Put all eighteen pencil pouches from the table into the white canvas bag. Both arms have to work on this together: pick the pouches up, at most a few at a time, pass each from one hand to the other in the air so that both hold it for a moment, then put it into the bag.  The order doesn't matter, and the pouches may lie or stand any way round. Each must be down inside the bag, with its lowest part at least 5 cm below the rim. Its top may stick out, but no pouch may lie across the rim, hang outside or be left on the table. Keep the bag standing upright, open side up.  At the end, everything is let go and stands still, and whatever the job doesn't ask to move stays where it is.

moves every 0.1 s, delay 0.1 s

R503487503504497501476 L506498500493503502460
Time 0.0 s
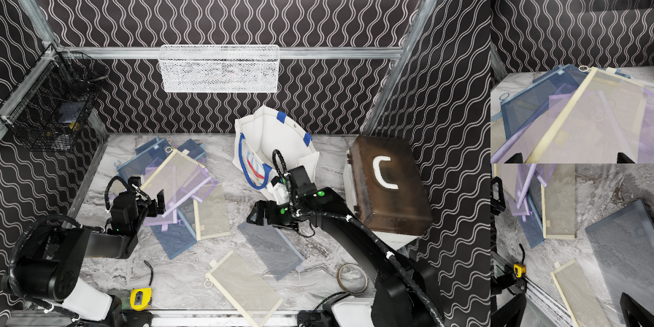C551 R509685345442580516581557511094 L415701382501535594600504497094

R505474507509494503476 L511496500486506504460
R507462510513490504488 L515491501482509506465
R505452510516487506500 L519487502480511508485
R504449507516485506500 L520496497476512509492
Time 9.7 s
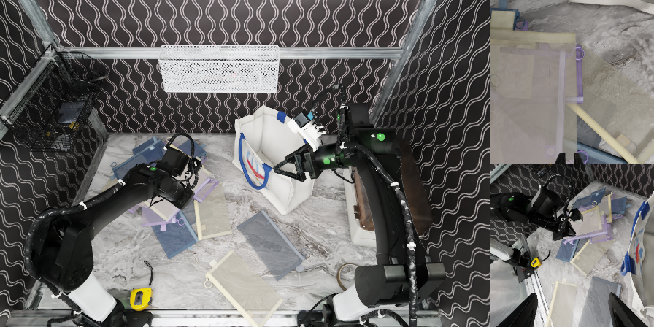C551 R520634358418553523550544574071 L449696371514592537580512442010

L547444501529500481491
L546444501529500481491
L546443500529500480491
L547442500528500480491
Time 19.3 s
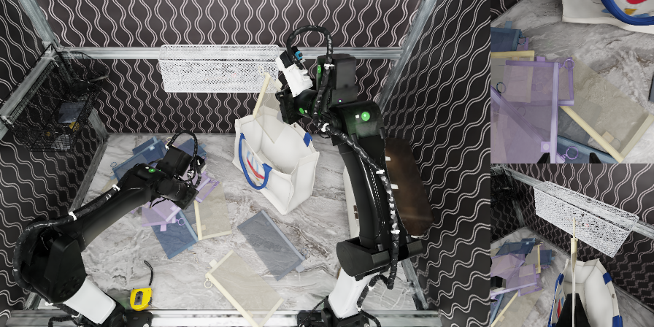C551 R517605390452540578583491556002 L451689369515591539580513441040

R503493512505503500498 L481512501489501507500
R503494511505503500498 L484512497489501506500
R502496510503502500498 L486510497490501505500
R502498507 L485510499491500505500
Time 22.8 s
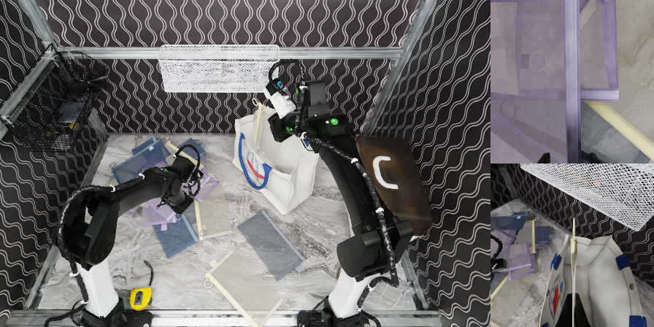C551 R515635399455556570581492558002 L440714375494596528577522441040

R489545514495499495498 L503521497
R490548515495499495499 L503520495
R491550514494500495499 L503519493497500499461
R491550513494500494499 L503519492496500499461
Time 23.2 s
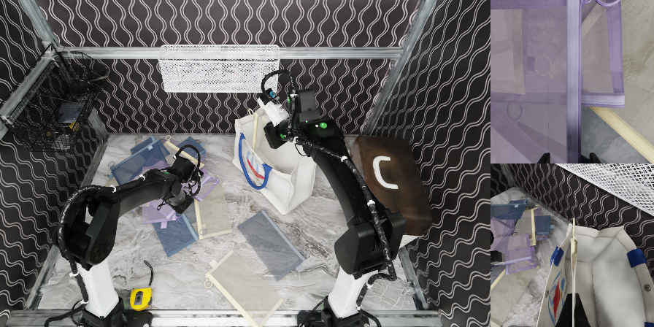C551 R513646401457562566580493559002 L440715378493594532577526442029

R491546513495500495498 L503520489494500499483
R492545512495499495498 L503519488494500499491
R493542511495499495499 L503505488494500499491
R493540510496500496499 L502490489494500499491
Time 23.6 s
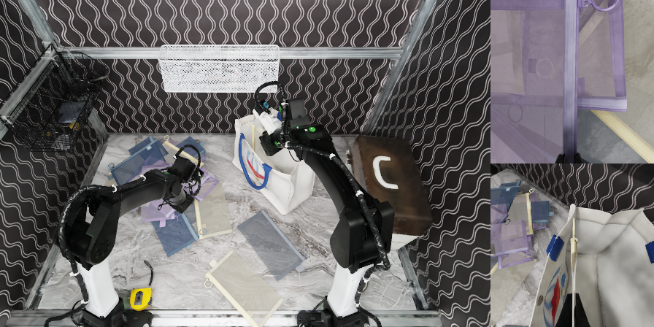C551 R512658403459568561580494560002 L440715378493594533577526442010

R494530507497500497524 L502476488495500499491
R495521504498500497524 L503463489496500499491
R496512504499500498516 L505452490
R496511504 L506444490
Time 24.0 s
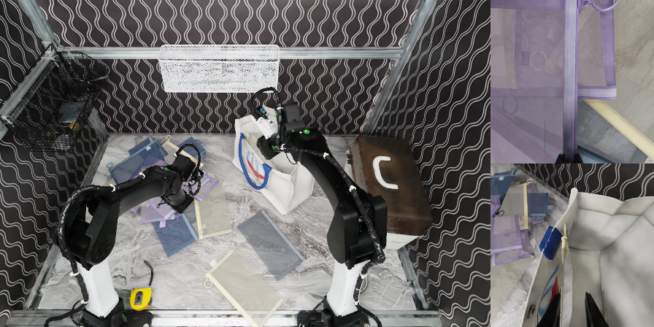C551 R511664404461570560580493560025 L440712375493596526577522440010

R499500497501499501500 L516443486507500495491
R503489490503498502500 L525447484512502491491
R506478483505498504500 L533455482516503488491
R509464478507497506500 L536464482518502486491
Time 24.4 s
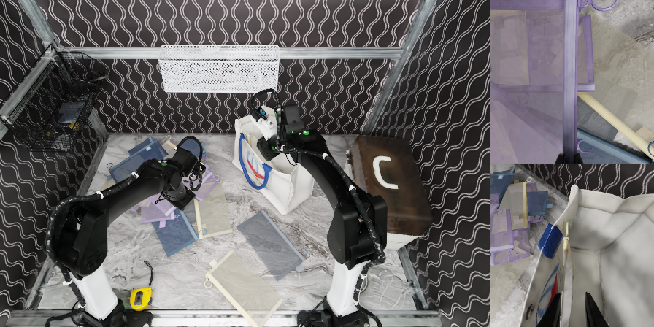C551 R511666403461570559580493560025 L445700371497595530577521439010

R508453475510497509540 L539470485519502484491
R509453474510496509540 L542470490521501483491
R508464469502494510527 L543466493522501481491
R505471467495492512507 L544463495524501481491
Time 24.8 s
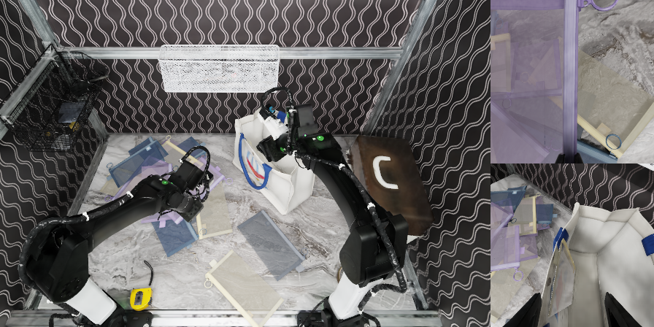C551 R514653396455562564579493561065 L455697363509591540575520438010

R504480462490490512500 L543461497525500480491
R503482457487489513500 L543460497525500480491
R501478452487488513500 L543460497525500479491
R500474450488488514500 L543458497525499479491
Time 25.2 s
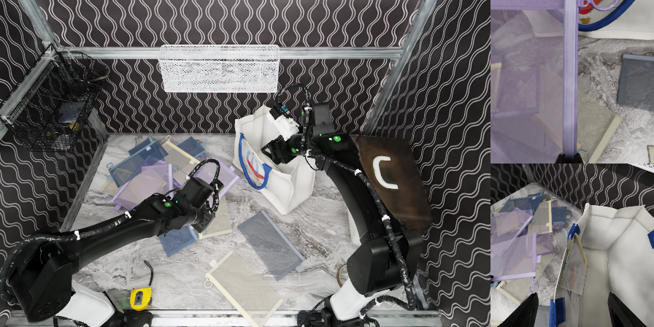C551 R517648388445562556575506566070 L468694357523582553575520436010

R500473449488487514500 L543456497525499478491
R500476448487487514500 L542454497525499477491
R500477448486487514500 L541452496525499477491
R500479446486487514500 L541450495524499476491
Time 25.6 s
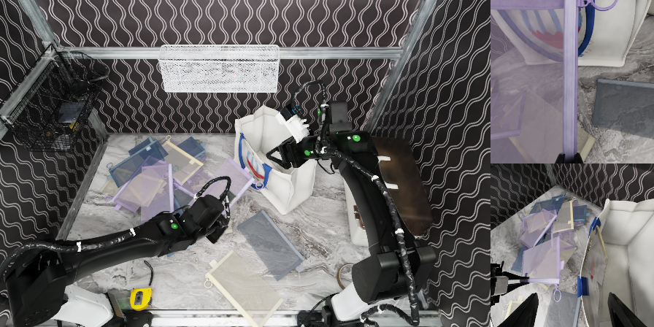C551 R519642376434560545567522571070 L480691352535569564574521436010

R498483458490489511500 L530453500520498479491
R498483460490490511500 L527455501518497480491
R498483462491490511500 L524459501517497481491
R499483463491491511500 L524462499516498482491
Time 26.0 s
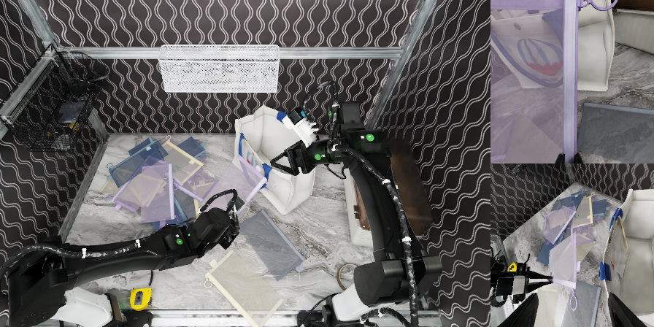C551 R520638367425558533559535573070 L490685349545553571575521437010

R498486470493493508500 L518469499513498485491
R497488477496494506500 L515472500511498487491
R497489483498496505500 L513472500511498488491
R497491487499497504500 L514473499510499488491
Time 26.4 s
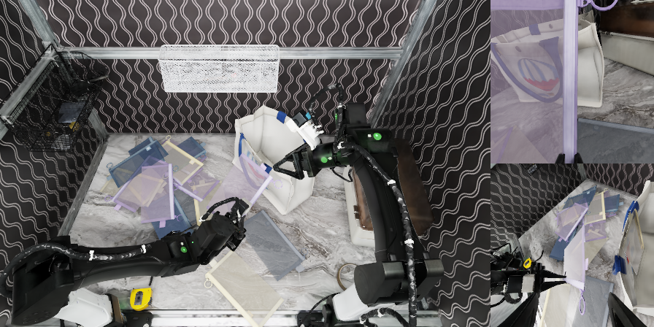C551 R521636362421556526554542573070 L495682348550543575576520438010

R498491489499498504500 L512475498510499489491
R498492490499498504500 L510475499509499490491
R498492491500498503500 L510475498509499490491
R499495494 L510475498509499490491
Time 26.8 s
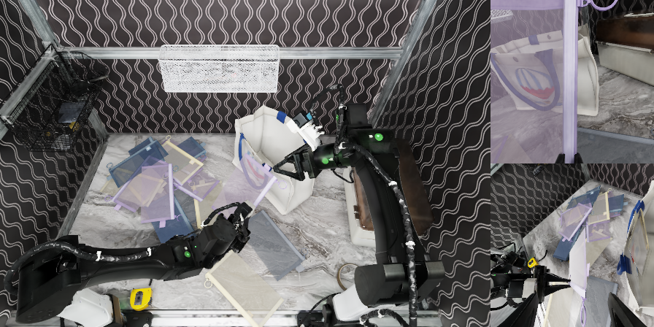C551 R520635360420554525552543574070 L499681347552537577576520438010

R499497498 L509477498508499491491
L506479499507498492491
L503479500506498493491
R500501502 L502479501505498493491
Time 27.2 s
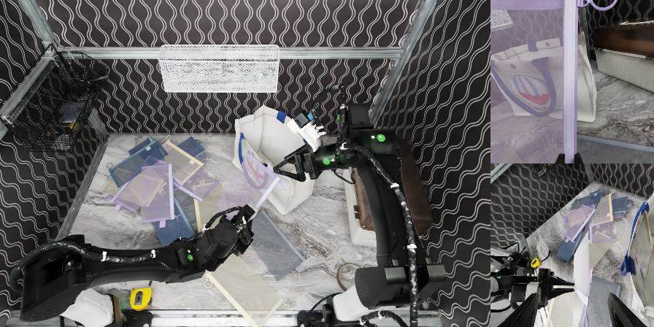C551 R520634358418553524550544574070 L501680346554533577576520438010

R501502502 L501481501504498493491
R501502502 L501481500504499493491
R500501501 L501481500504499493491
R500502501 L501483500504499494491
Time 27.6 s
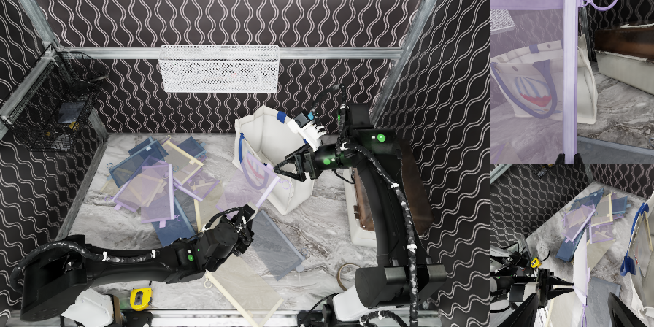C551 R520634358418553524550544575070 L502679346554531578577520439010

L500486500503499496491
L499489500502499497491
L499493500
L499494499
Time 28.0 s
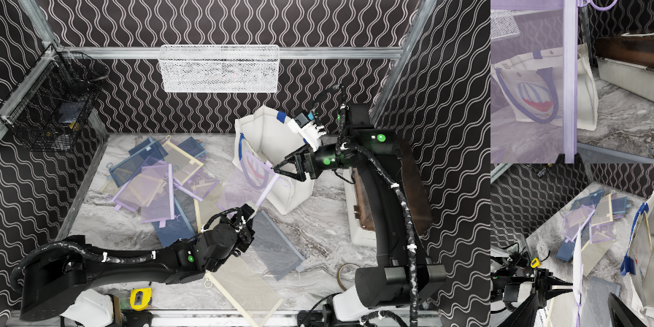C551 R520634358418553524550544575070 L502676346554528580578519441010

L499496499
hold
hold
L500502500
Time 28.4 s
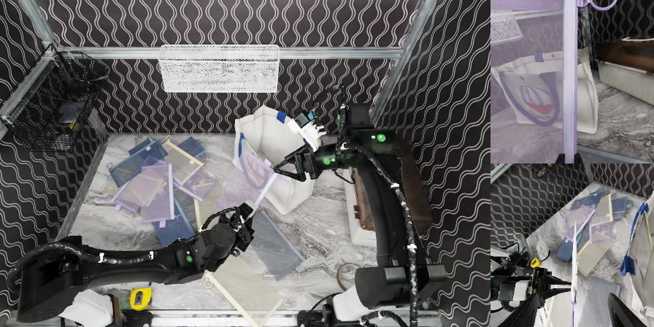C551 R520634358418553524550544575070 L502674346554526580579518441010

L500502500
L500502500
L500502500
L500502500
hold
L500502500
hold
R488509504 L500502500
R476516508
R467521510
R465516512
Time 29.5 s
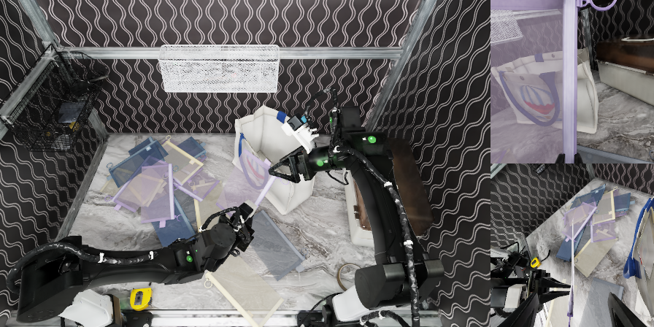C551 R516639360418554521549546574070 L502674346554526580579518441010

R466512515504504500500
R466509516505504501500
R478502513505504501460
R490496511505504501460
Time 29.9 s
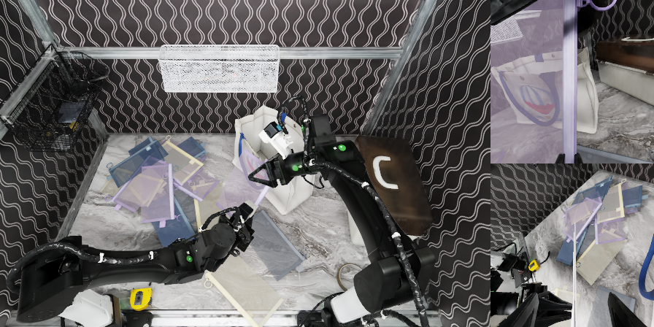C551 R504647362418555519549547574061 L502674346554526580579518441010

R498492509505504501460
R500494505503503500469
R499495502502502500478
R499496501 L504496499
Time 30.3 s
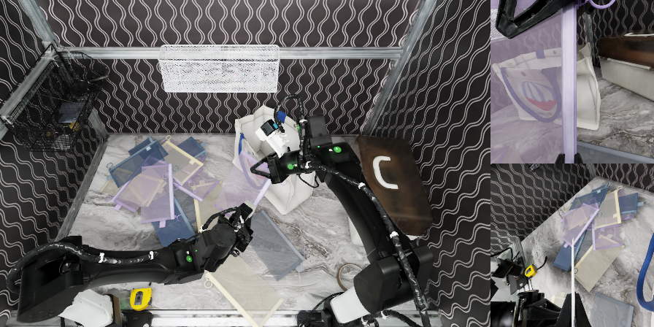C551 R503646364419553523550545574003 L501676346552528580579519442010

R499496501 L504495499
R499496501 L504495499
R499496500 L504496499
R499496500 L504495499
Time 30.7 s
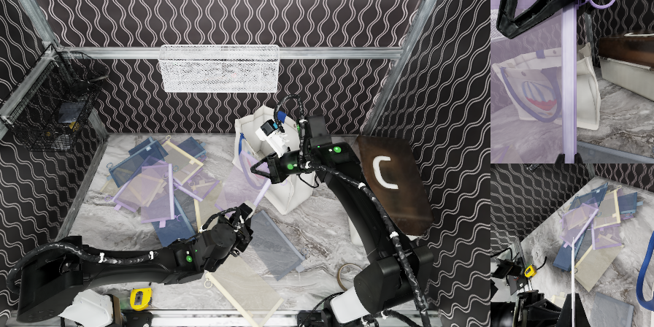C551 R503646364419554523551545574002 L501676346553528580579519442010

R499497500 L503496499
R499497501 L503496499
R499498501 L503497499
R499499501 L503497499
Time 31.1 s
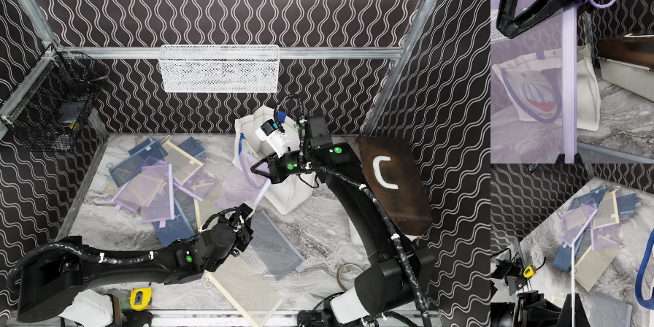C551 R503646364419554524552544574002 L501676346553527580579519442010

R499499501 L503497499
R499499501 L503497499500501499524
L503497499500501499524
L502498500500501499518
R502502499 L497501503
R503503497 L494504505499497501500
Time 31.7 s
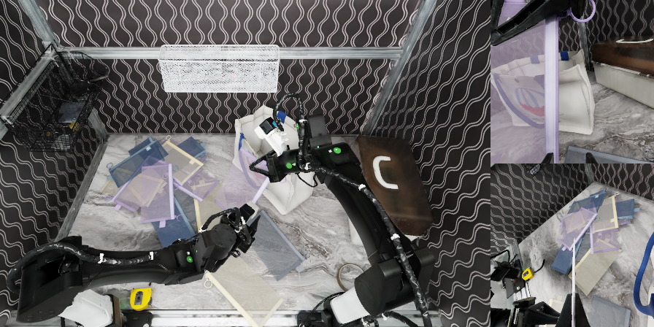C551 R502645365419552526551542575002 L503674345557526578577517439033

R503503497 L494505504499497502500
R504490500501503499499 L486501492499497502500
R505476502505505497499 L478498481
R506461506510507496499 L464499484497495501507
R507451508513509496499 L455503490494493501507
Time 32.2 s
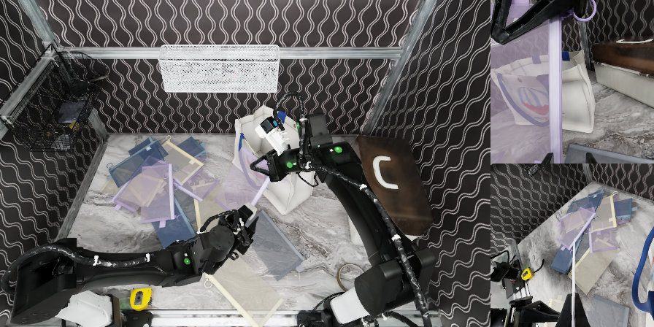C551 R503642365420553528553540574002 L501672342556525579577517439034

R506454507512509495499 L451512505490490502500
R507460507511510494499 L450521514488488503500
R508463509510511493499 L450528519486488504500
R508466512510512493499 L452530517485489504500
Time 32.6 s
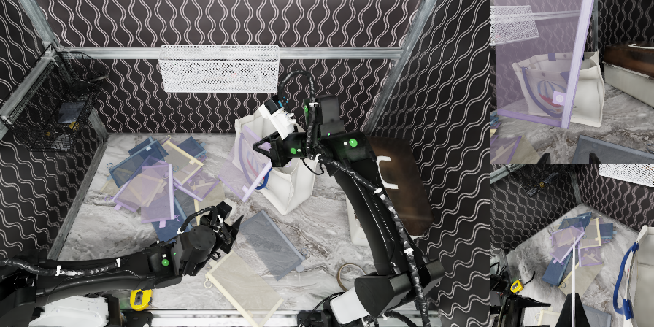C551 R504625367424549543560526576002 L489669344551528582583511445039

R509469516510512493499 L454529515485491504500
R511471518511513492499 L455527513485491503500
R514472522511513492499 L455528512485492503500
R516473525512513492499 L455528511484492503500
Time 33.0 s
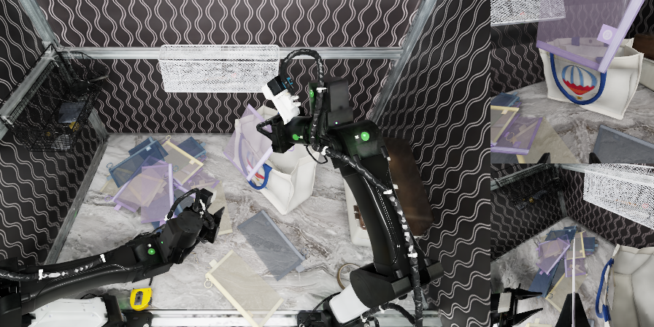C551 R506612370431545557568513572002 L476673351541537584589506454039

R519479531511512492499 L456528510484492502500
R522486535510511492499 L457528510484493502500
R525495540509510493499 L458527509484493502500
R528502542508509493499 L458525509484493501500
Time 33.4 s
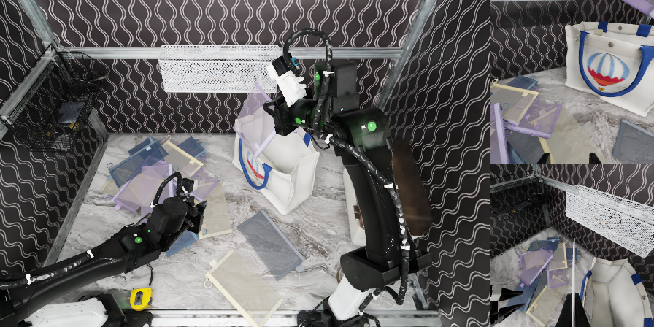C551 R510603377439541568575502566002 L462677358532547583593501464039

R527503543509508493499 L460523509485493500500
R525498544512507494499 L461519509486493499500
R516494532511505496499 L463515510486493499500
R509492520509503497499 L464513511486493499500
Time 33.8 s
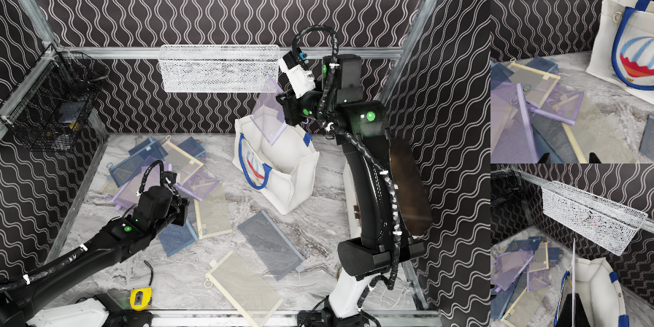C551 R518605389447541575580495559002 L448682363523557579597497474039

R503493512507502498499 L465514512486494499500
R502497509505501498499 L465518511485494499500
R502498509504501498499 L464520510485494500500
R502499508503501498499 L465518510485494500500
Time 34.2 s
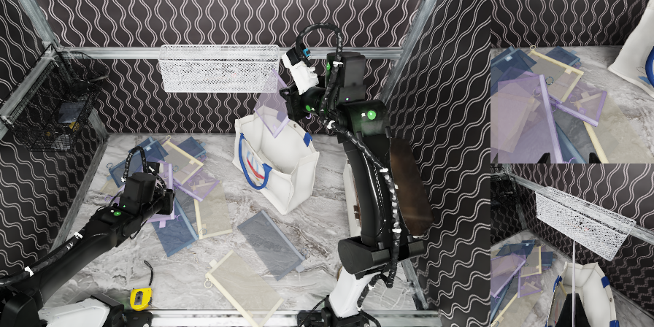C551 R520604391449537577581491558002 L436684370516565574599492486039

R502498506502501499499 L465517510486494500500
R502500505 L465516510486494499500
R501500504 L465517510486494499500
R501498501 L465517510485494499500
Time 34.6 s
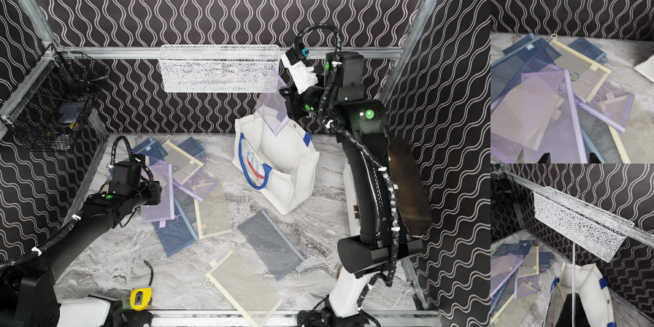C551 R520604392449537578581490558002 L423687376509573568599490497040

R500498500 L478514503488497499500
R500497499 L480513501489497499500
R500498499 L481513500489498499500
L478513503489496499500
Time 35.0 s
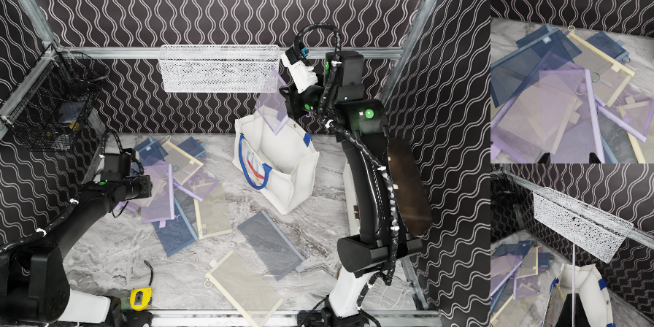C551 R520604393449536578581489558002 L415689380506578562599489504040

L483512500491497500500
L488512496492498500500
L490510496492499499500
L488509498492498499500
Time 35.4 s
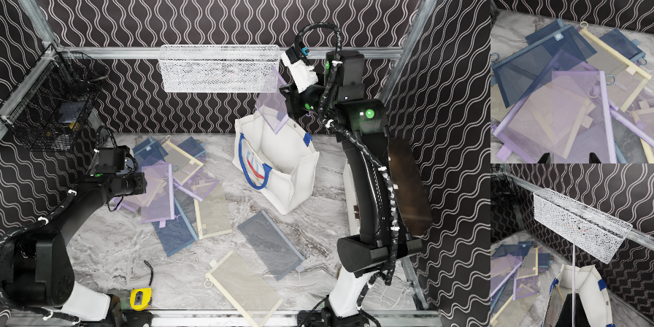C551 R520603393449536578581489557002 L410691383504581558599489509040

L488509498493498499500
L490510496493498499500
L491510495493499499500
L491510497493499499500
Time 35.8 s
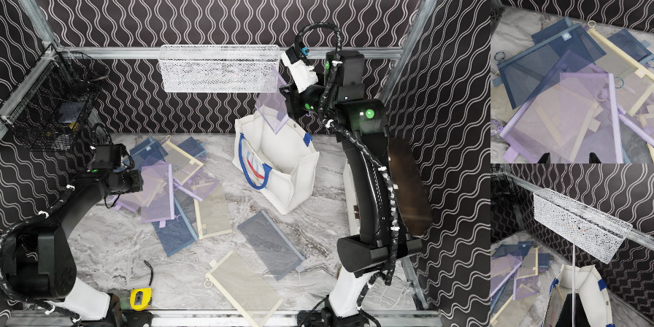C551 R520603393449536578581489557002 L406691384503583556599489511040

L491509497493499499500
L494509495494499500500
L497508493494499500500
L499508492494500500500
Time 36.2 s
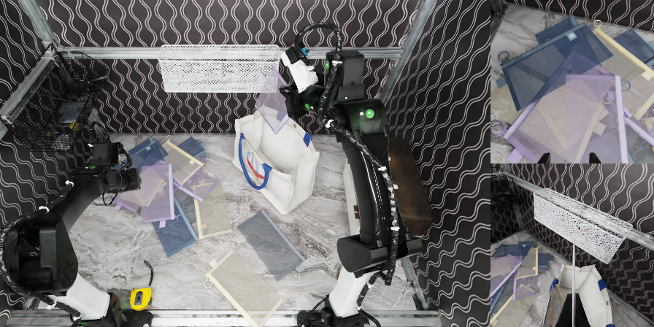C551 R520603393449536578581489557002 L404692386502584555599489513040

L499508493495500499500
L499508493495500499500
L499508493495500500500
L499507494496500500500
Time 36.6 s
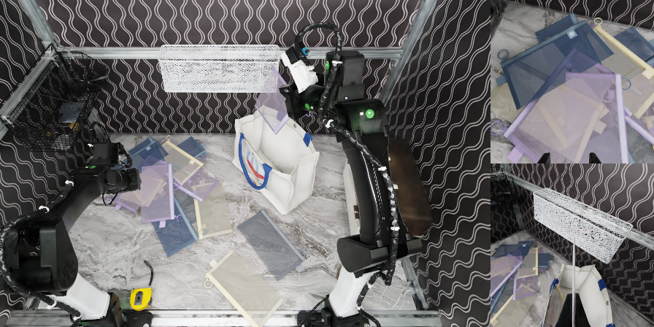C551 R520603393449536578581489558002 L404692385502585553599489513040

L498504496
L499502498
hold
hold
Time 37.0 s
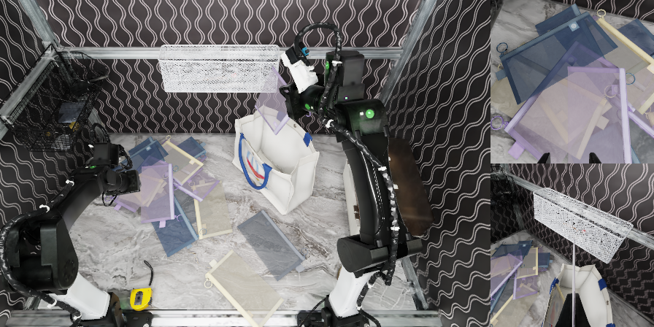C551 R520604392449536578581489558002 L404694384502586551599490514040

hold
R497513504498500498499 L500513505
R495527507496500497499 L501525509
R494538510495501496499 L501536514
R493535509496501496499 L501542515
